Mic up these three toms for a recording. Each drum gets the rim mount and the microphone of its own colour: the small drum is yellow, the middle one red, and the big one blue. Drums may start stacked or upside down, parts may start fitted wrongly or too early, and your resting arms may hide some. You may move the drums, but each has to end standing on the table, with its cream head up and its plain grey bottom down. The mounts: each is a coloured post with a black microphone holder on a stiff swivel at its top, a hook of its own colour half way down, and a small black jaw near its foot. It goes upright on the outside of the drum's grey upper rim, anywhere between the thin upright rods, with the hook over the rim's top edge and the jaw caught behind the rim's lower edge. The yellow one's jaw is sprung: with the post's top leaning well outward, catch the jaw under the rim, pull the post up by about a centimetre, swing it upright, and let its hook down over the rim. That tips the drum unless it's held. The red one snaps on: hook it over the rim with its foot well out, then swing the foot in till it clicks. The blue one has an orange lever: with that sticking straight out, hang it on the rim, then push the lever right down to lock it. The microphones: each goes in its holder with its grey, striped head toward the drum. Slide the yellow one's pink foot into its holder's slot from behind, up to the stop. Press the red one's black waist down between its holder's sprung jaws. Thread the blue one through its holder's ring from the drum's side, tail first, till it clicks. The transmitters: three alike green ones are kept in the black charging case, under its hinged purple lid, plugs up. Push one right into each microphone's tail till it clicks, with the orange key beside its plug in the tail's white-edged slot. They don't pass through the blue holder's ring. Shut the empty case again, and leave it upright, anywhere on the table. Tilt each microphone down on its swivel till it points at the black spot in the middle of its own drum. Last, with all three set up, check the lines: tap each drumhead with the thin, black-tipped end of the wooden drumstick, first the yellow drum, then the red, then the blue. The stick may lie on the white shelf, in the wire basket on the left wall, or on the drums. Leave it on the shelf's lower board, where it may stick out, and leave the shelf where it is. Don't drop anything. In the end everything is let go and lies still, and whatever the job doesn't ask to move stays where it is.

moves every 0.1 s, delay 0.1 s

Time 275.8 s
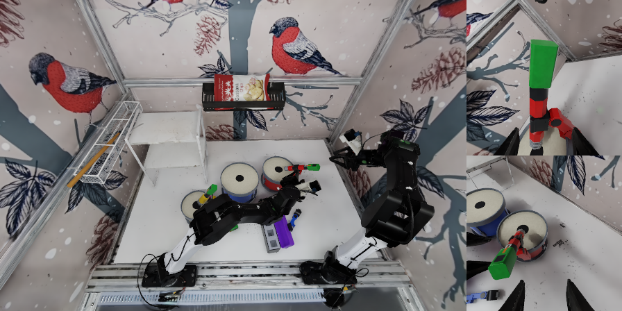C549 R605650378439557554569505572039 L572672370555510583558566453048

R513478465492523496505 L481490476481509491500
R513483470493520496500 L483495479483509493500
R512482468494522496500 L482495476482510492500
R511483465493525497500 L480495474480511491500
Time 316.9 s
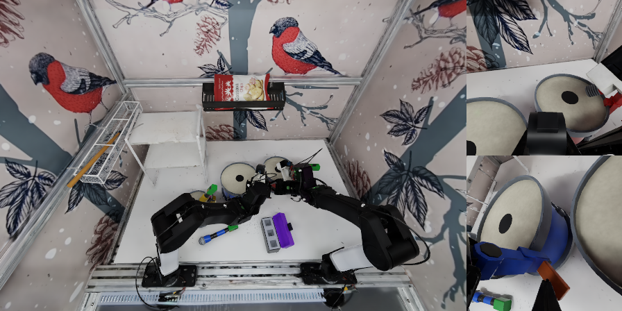C549 R541691368432557546573558536000 L533675372532524592595491469026

L495513499497501504490
L495513499497500505490
L496512499497500505490
L496512498497500505490
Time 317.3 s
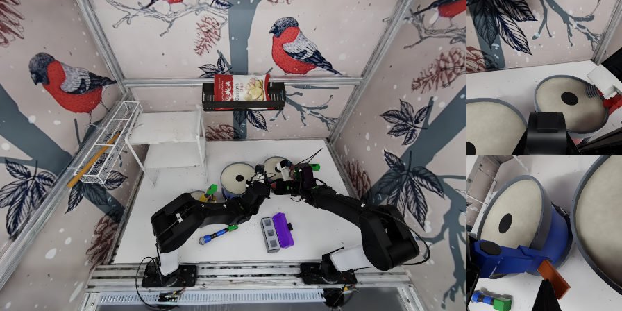C549 R541691368432557546573558536000 L533675372533523592595490469026

L496512498497500505490
L496509500497499505490
L496505502496497505490
L494502503496497505490
L492500505496496505490
L492500504497497504490
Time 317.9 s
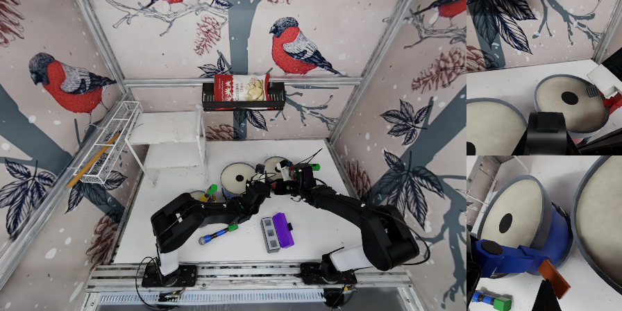C549 R541691368432557545573558537000 L533675373532525591595491469026

L492500503497497504490
L496493503500497501490
L496493503500497501490
L496495503500497501490
L496498502500497501490
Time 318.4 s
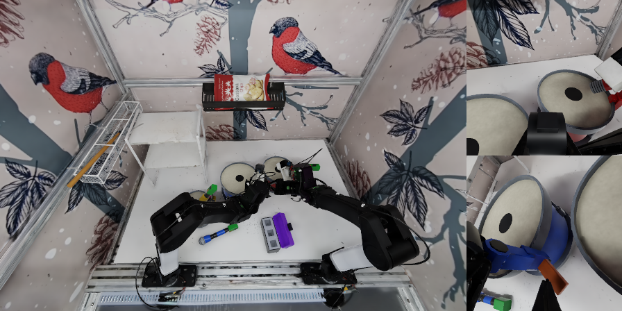C549 R541691368432557545573558537000 L532677373531528591595493470026

L496500502500497501490
L496503502500497501490
L497505502500497501490
L497507502500497501490
L497507502500497501490
L497507502500497501490
L497507502500497501490
L498507502500497501490
L498507502
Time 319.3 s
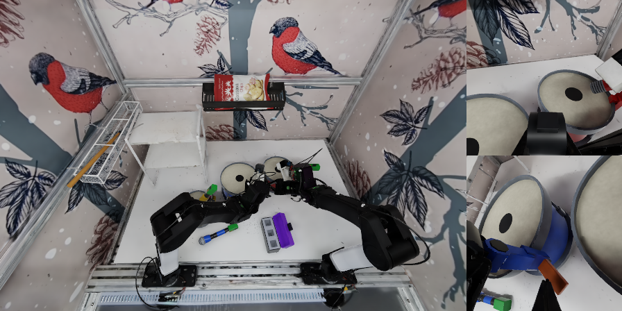C549 R541690368432557545573558537000 L532677373531528591595492471026

L498507501
L498507500500499503490
L498507500500499503490
L498507500500499503490
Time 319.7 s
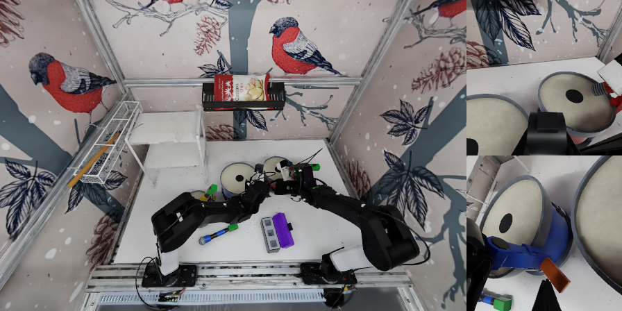C549 R541690368432557545573558537000 L532677373530527592595491472026

L498507500499499503490
L498507499499500504490
L498507499499500504490
R496501505502501501500 L498507499499500504490
R493502510504503502500 L498507499499500504490
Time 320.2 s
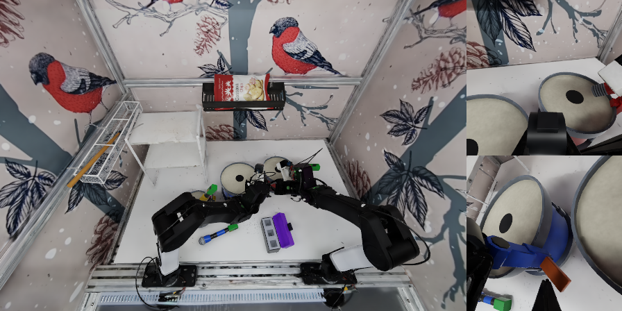C549 R541690368432557546573558537000 L532677373530526592596491472026

R496507510507506504500 L498507499499500503490
R499514509509509505500 L498507499499500503490
R502520508510511506500 L498506499499500503490
R502517510512512506500 L498507499499500503490
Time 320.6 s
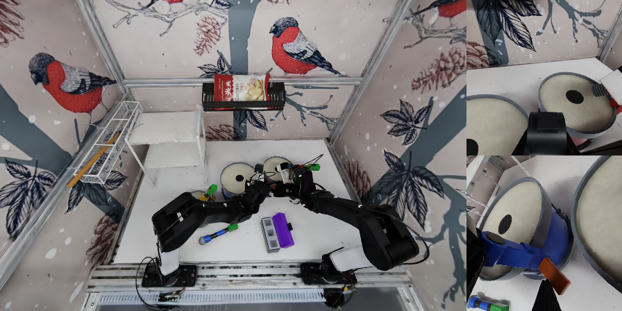C549 R541695367432552551572558537000 L532677373530526592596491472026

R499511514513512506500 L498507499499500503490
R498511516512512505500 L498507499499500503490
R496512517508510504500 L498506499499500503490
R494511517506508503500 L498507499499500503490
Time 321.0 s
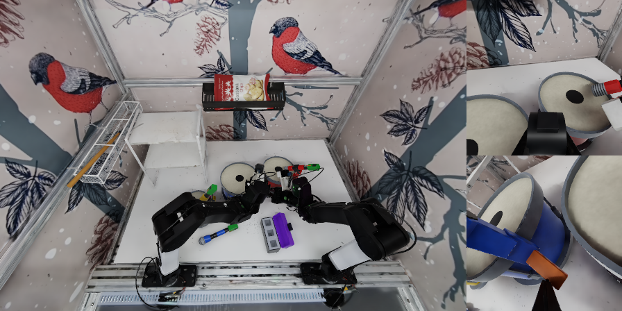C549 R539700367432544558571559539000 L532677373530526592595491472026

R492508517505507502500 L498507499499500503490
R490507517505507501500 L498506499499500503490
R488505516504506501500 L498506499
R487503516503506501500 L498506499
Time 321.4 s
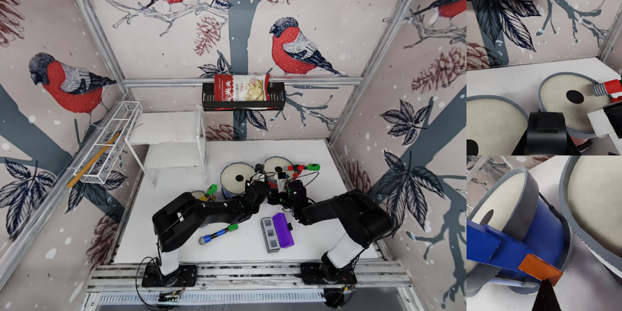C549 R536705369433543561572558538000 L532677374530526592596492472026

R488499517503505501500 L498506499
R491495516503505502500 L498506499
R494493515504504502500 L498506499
R496493514504504502500 L498506499
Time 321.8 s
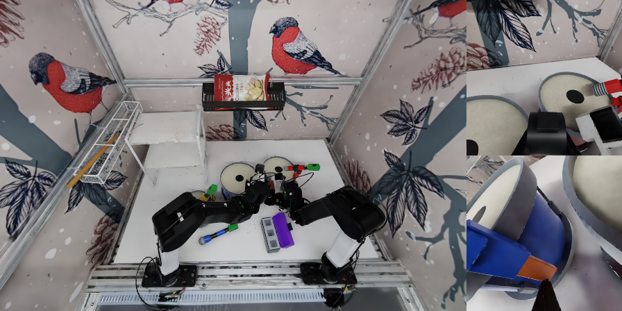C549 R534707369434544561573558537000 L532677374529526592596492471026

R496492514504504502500 L498506499
R499492513504504502500 L498506499
R502493512504504502500 L498506499
R505493511504504502500 L498506499
R508493509504503502500 L498506499
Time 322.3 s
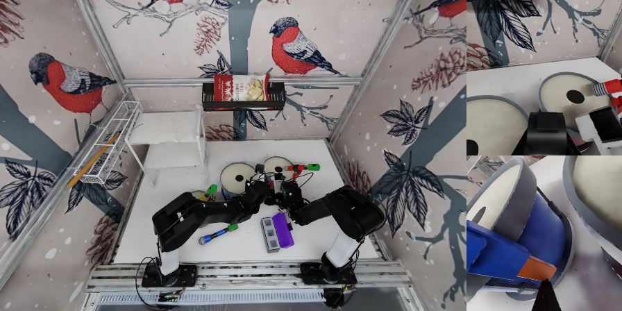C549 R534707370434543561572558537000 L532677374529526592596493472026

R509493507504503502500 L498506499
R509493508504503501500 L498506499
R507494507504503501500 L498506499
R504496504503502500500 L498506499
R503497503 L498506499
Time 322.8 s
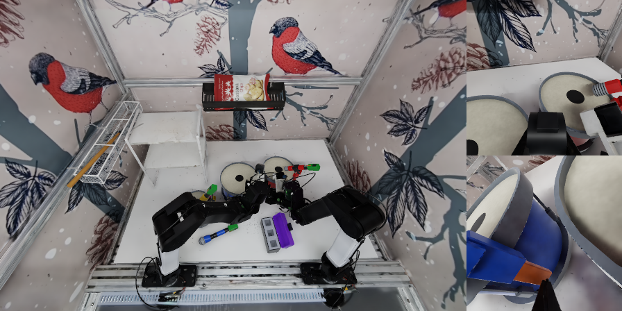C549 R535706371434541563572559537000 L532677374529526592596493472026

R504498502 L498506499
R504498502 L498506499
R504499502 L498506499
R503499502 L498506499
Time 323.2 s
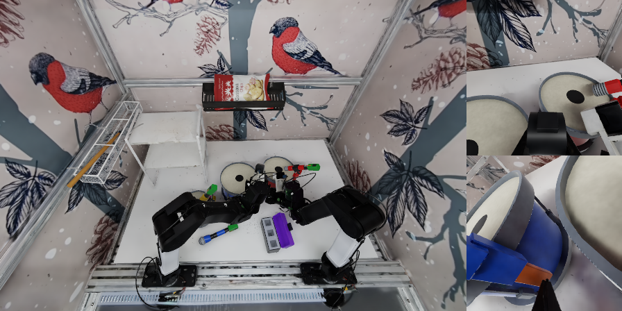C549 R535705371435541564573558537000 L532677374529526592596493472026

R502499501 L498506499
L498506499
L498506499
L498506499
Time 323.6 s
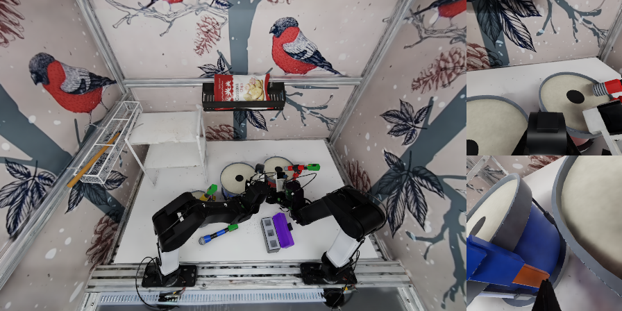C549 R536705372436541565573558537000 L532677374529526592596493472026

L498506499
R508496493 L498504500499500501490
R517492487 L499502500499499500490
R518483479504494498500 L499502500499499500532
R511478474507488495500 L499502500499499500532
R500479472509482492514 L500500500500500500526
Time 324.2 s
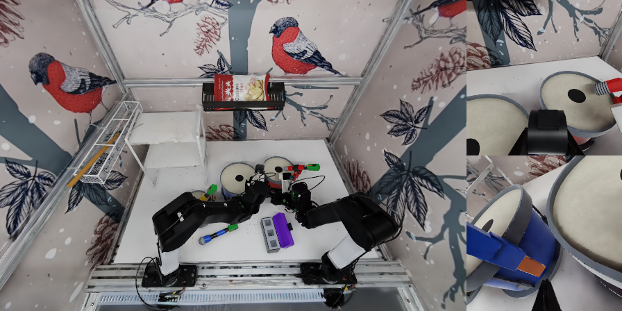C549 R542698368436536568573554541000 L530682373526531592596498474056

R494485470509479489508 L506482501503501493500
R492493470508478487511 L506466491506502489500
R492497470508478486500 L503462480506502489500
R492500472506479487512 L497452474504503491500
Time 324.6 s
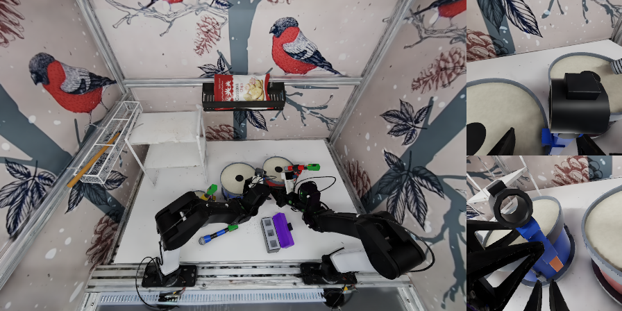C549 R541688362427531561569539561013 L528685372524534591597501474056

R492500474505481488508 L495442472502504492500
R493500478504483490505 L493440475501504494500
R493497481505484491508 L489445479498504498500
R492494483506484492507 L489451481495506502500
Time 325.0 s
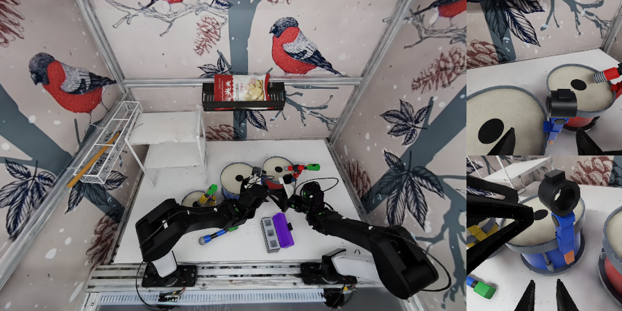C549 R541687356422534553562526574024 L525670364528532591596498472056

R492492483506484493500 L490450482493507504500
R493494487503488495500 L496457486495507501500
R494494486503488495508 L493458484493508502500
R494494486504487494508 L490461481491510504500
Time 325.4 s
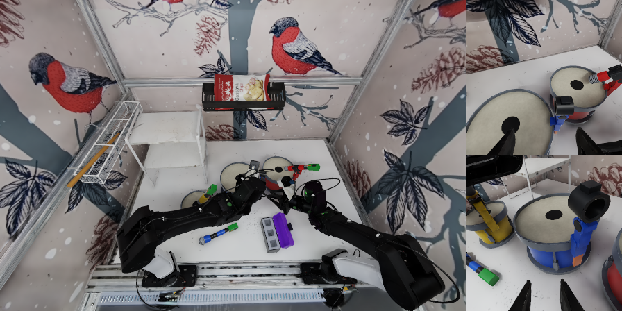C549 R540684353419534548555515582031 L521660361529539587595502468056

R493491484505486493500 L487456478490511505500
R494493487503488495500 L489459483493509502500
R494494485503487495507 L485461480492510503500
R493495482504486494507 L482466477490512507500
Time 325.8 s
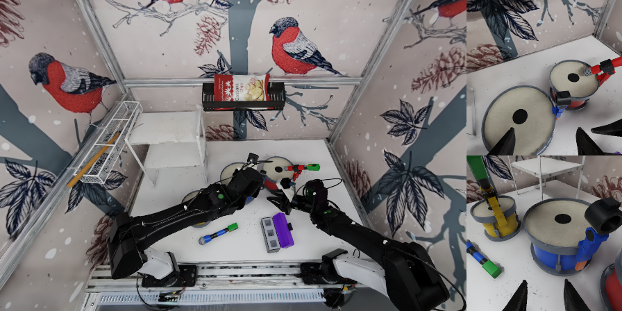C549 R539681350417535543547505588037 L517650356531549581592505462056

R493494482504486494500 L481467477490512507500
R493490480507483493507 L477464473488513508500
R493490478508481491507 L472467468486515509500
R493494480505484493500 L478476473489513507500
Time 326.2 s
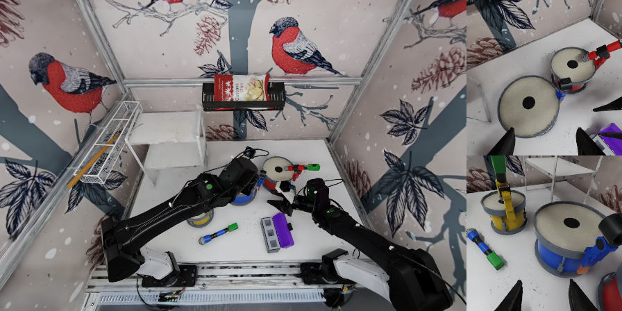C549 R538678347415537537537491593047 L511641352532562572588509453056

R493495477505483492500 L476486470488514509500
R492497474506482491500 L473494466486516511500
R491494471508479490500 L469498464484517512500
R491492470509478490500 L468502463483517512500
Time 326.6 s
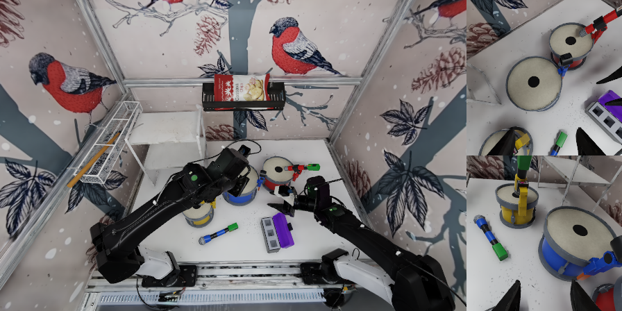C549 R537675343414540530523477595047 L502640345530575559581512443056

R492495470508478490500 L469513462483517512500
R493498470507479490500 L471518462484517510500
R495500473504482491500 L477515468488515507500
R495500474503484492500 L480521470489514506500
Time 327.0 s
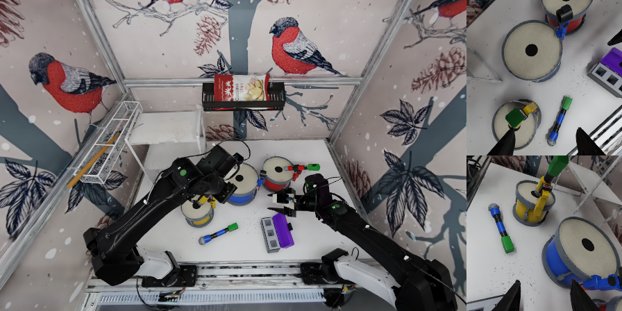C549 R535672337413545522504462592047 L492646337524587542572513432056

R495500475503484493500 L483526473489514506500
R495500475503484493500 L482532474489513506500
R497500480501488495500 L490519481493510502500
R497500482499490495500 L491519482494510501500
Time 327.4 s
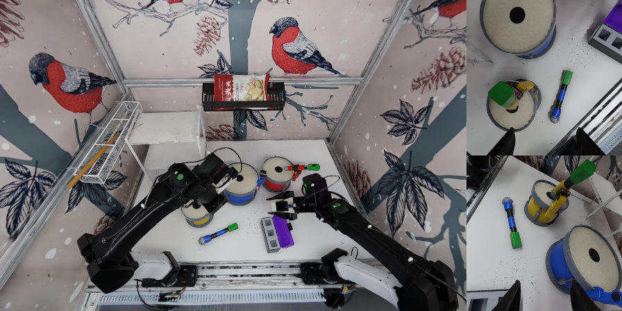C549 R534672333414549516490454588047 L484656330517594529565511424056

R498501483499491496500 L492521483494510501500
R497500483499491495500 L488530481492510502500
R498500486498493496500 L495520486495508500500
R499500489496495497500 L497521488495508499500
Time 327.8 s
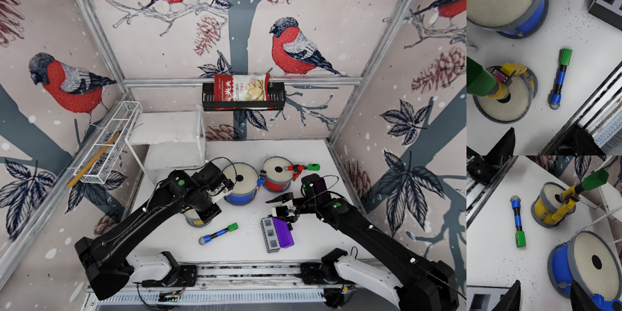C549 R534672331415550512483451585047 L480665325513597521559509420056

R500501491495497498500 L497523489496508498500
R500501492494498498500 L493532486494508500500
R499501492494498498500 L498522490496507498500
R499500492494499498500 L500522492497507498500
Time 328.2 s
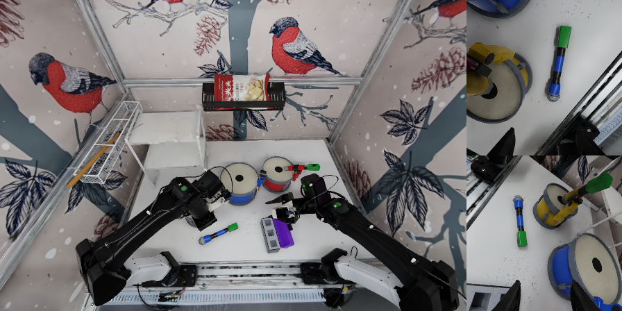C549 R534672330415551511481450584047 L474676321507599512554506416056

R499501493494499499500 L500525492497507497500
R500502495495499499500 L496534489495507499500
R500503497495500499500 L499524492497506498500
R499501498497500500500 L502523495498506497500
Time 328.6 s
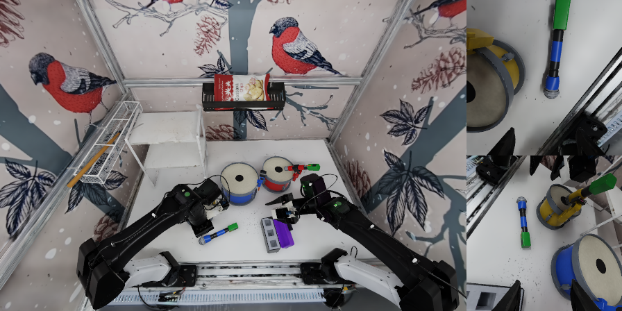C549 R534672329416553509479453586047 L471687318502600505550504413056

L504522496499505496500
L502525494498505497500
L503522495498504496500
L505516497499504496500
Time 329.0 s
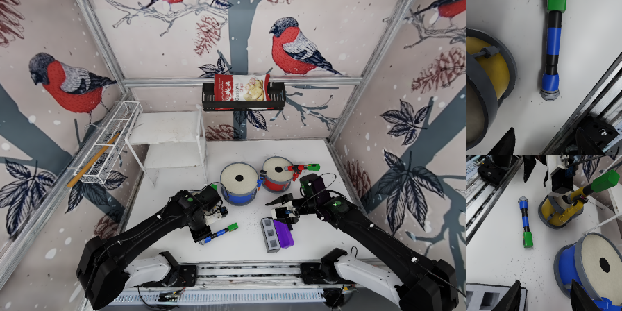C549 R534672329416553508480455587047 L469695316500600503546503411056

L507512499499503495500
L507510499499502495500
L507510498499502495500
L506510497498502496500
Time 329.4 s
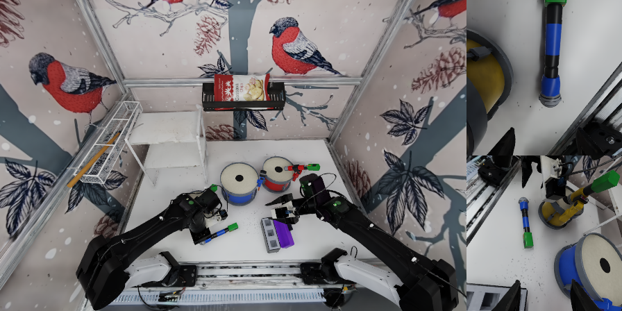C549 R533672328416553508480455587047 L469699316501600503545503411056

L506509497498502496500
L507508498498502496500
L506509497498501497500
L506506497498501497500
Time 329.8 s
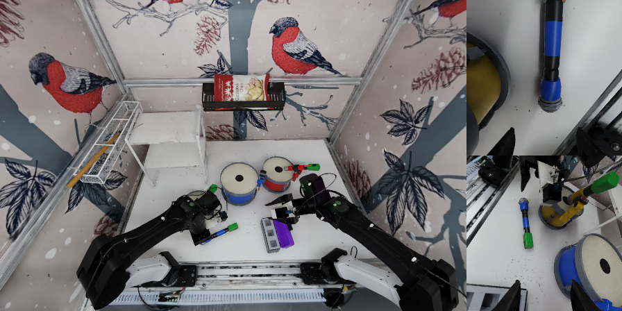C549 R533672328415553508480455587047 L469702316500600503544502410056

L506503497498501496500
L506501497498501496500
L506500497498501496500
L506501496498501497500
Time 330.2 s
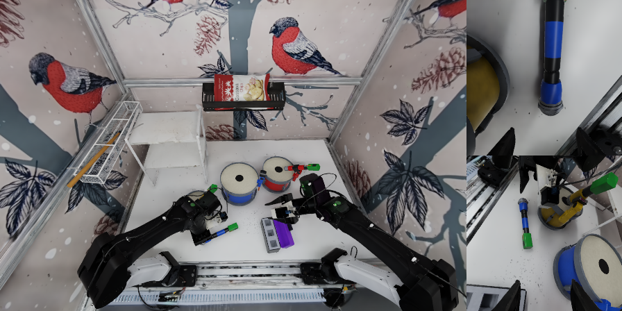C549 R533672329415553508480454587047 L469702316501600503544502410056

L505501496498501497500
L505500496498501497500
L503500497
L503500498
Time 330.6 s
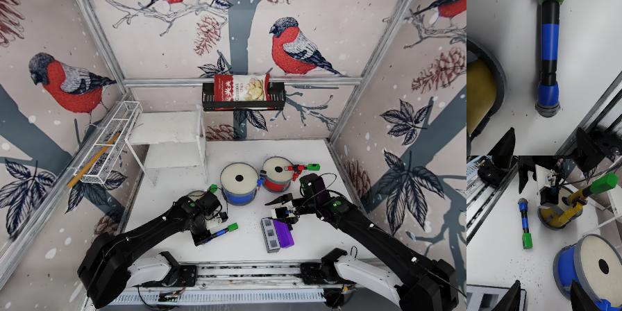C549 R533672329415553508480454587047 L470703315503600501544500410056

hold
hold
hold
hold
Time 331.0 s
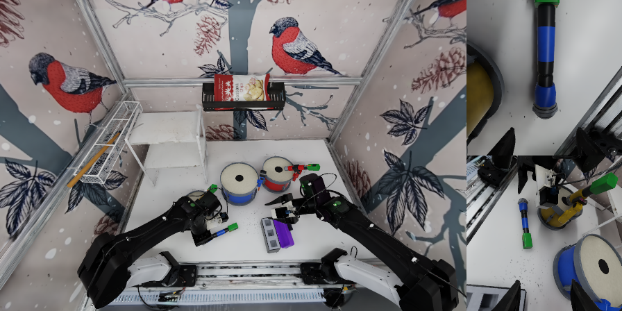C549 R533672328415553508480454587047 L470703315504600501544499410056

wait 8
L501509501
L502519501
L503528501500500501500
L506532503
L508529505
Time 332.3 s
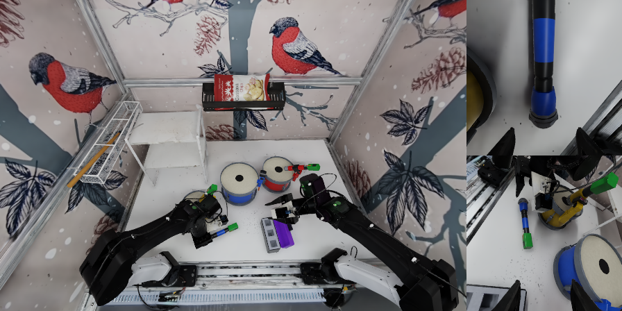C549 R533672328415553508480454587047 L469710314502600498543498410056

L509525507503499500500
L508519508503499499500
L506516508503499499500
L504510506503498499500
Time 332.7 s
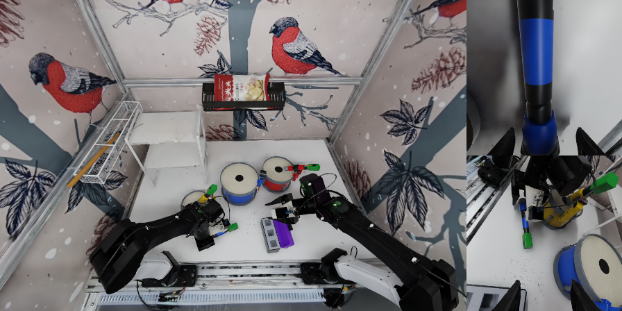C549 R533672328415553508480454587047 L471718314502600499542498409056

L502505505
L502502504
L501501503
L499501502501499502460
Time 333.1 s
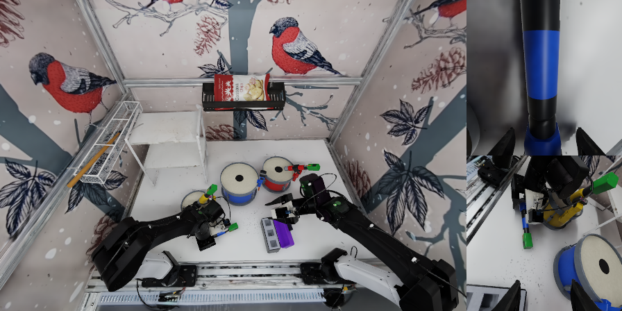C549 R533672328415553508480454587047 L472719315504600501543499410056

L499502501500499502460
L499501501500499502462
L499501501500499501470
L499501501500499501470
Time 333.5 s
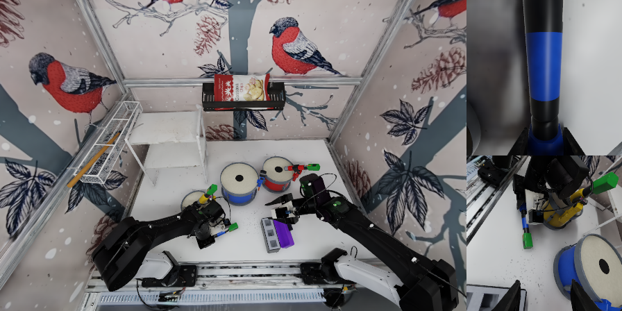C549 R533672328415553508480454587047 L472719315503600501543500410031

L499501501500499501470
L499495501
L499489501
L500482501
L501476502
L502479503
L502485503
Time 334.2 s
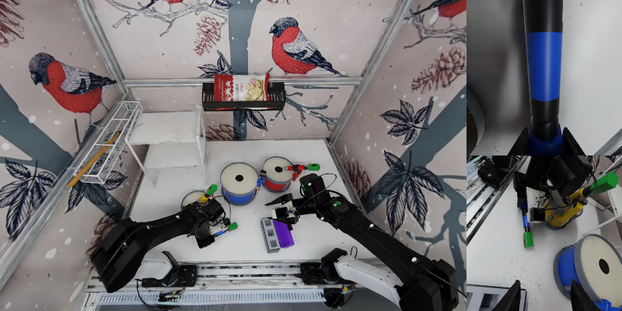C549 R533672328415553508480454587047 L472715316502600501544500410031

L501490502
L502491503
L504491504
L504491505
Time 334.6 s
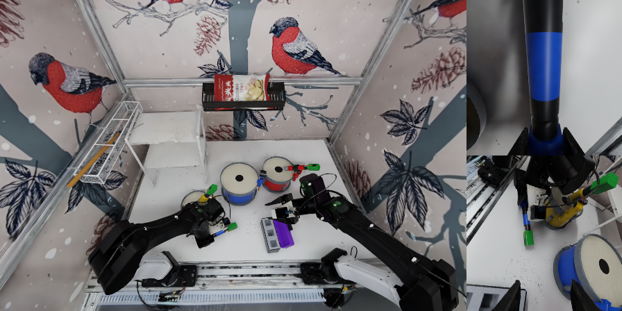C549 R533672328415553508480454587047 L471715315501600500544499410031

L504492505
L503495503
L501498501
hold
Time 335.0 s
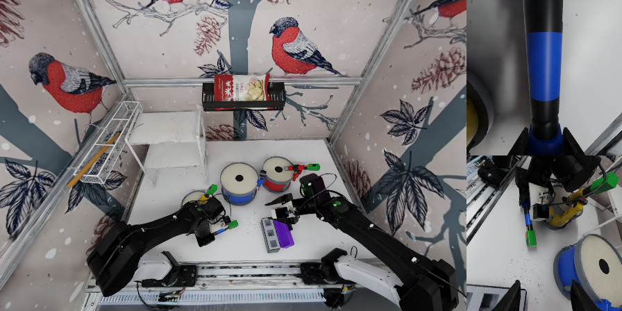C549 R533672328415553508480454587047 L472713316503600502544500410031

hold
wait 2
R500501499 L504491502502502500490
R500502498499499500500 L507481503505503499490
R500502498 L514472506510505498490
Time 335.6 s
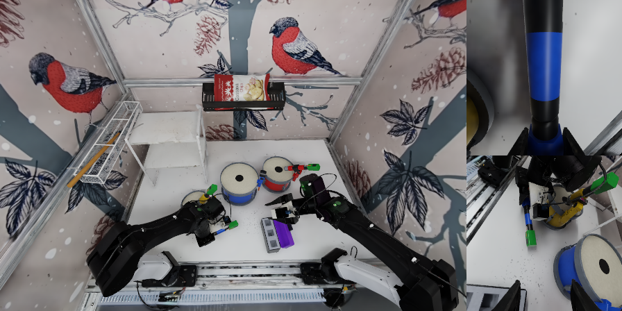C549 R533672328415553508479454587047 L473711316502600503542502409031

L518469508514507498490
L520470509517508498490
L521472511518508499490
L521472513519507498490
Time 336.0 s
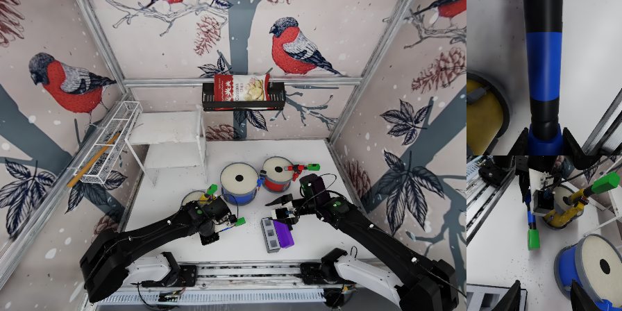C549 R533672328415553508479454586047 L480701318507598518532515407031

L521473515519506498490
L515479514516504498490
L514482514514503498490
L514483514513502497490
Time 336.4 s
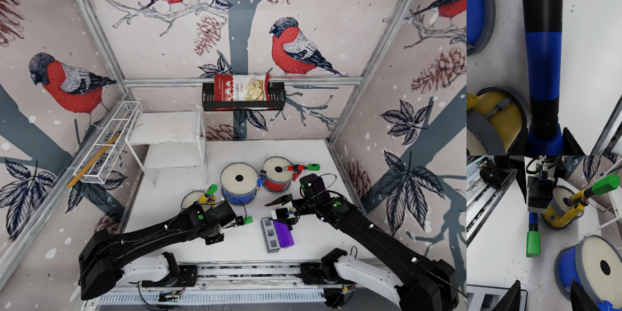C549 R533672328415552507479454586047 L485695320509595531525528407031

L516482514513503496490
L516483513512503496490
L515485513511502496490
L514486512510502496490
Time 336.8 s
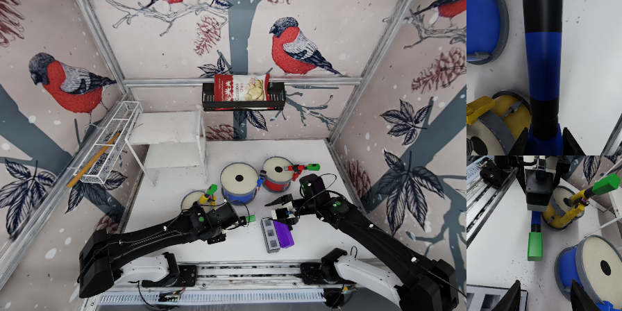C549 R533672328415552507479455587047 L487691321511592538522535409031

L514486512510502496490
L514486511510502495490
L515486511510503495490
L513488510508502495490
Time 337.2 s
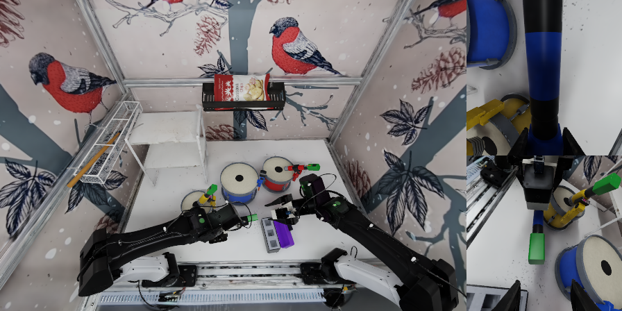C549 R533672328415553507479455587047 L489689322512590542520539410031

L511489510507501496490
L510490509506501496490
L510491508505501496490
L509492508505501496490
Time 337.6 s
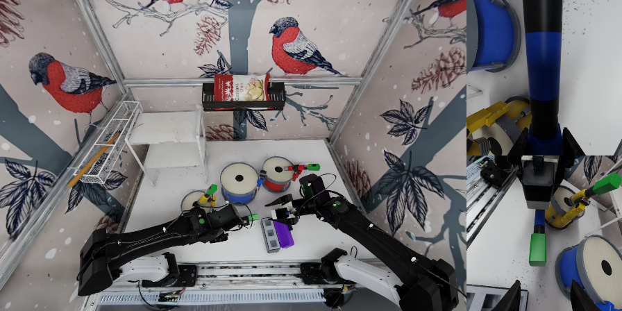C549 R533672328415553507479455587047 L490689323513589544519541411031

L509492508505501496490
L508493507504500496490
L506495505503500497490
L504497503
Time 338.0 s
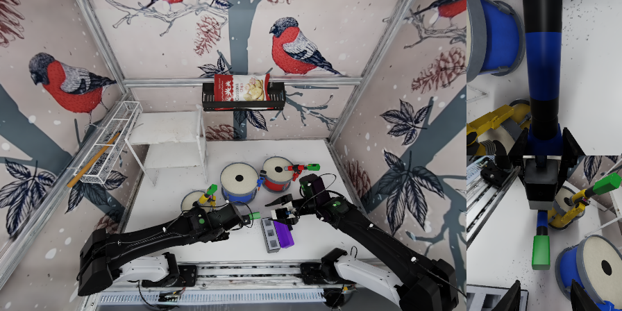C549 R533672328415553507479455587047 L492687324516587547520544412031

L501499501
hold
hold
hold
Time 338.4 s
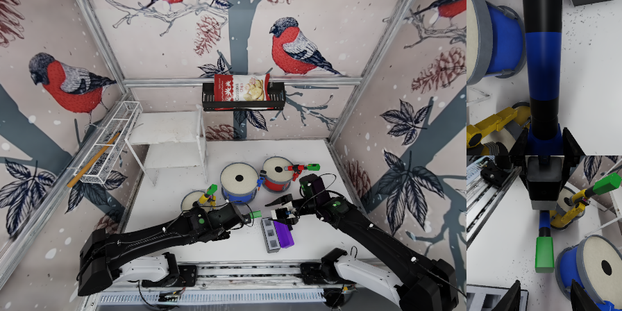C549 R533672328415553507479455587047 L492687325516586548520544413031

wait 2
R493505501
R486510502
R480513504499500501500
R479510508
R482506511502503502500
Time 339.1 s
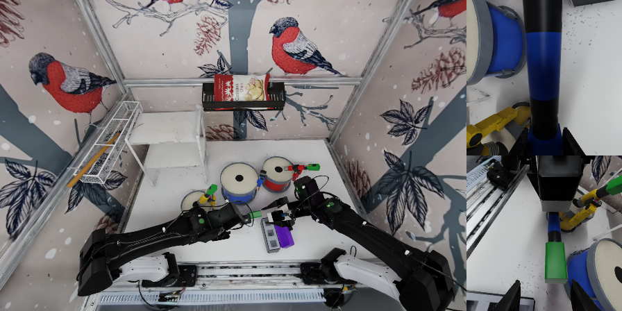C549 R529678326416554501475459588047 L492687325516586548520545413031

R487500511504504502500
R489499510504504502500
R490499510504504502500
R489501510503503501500
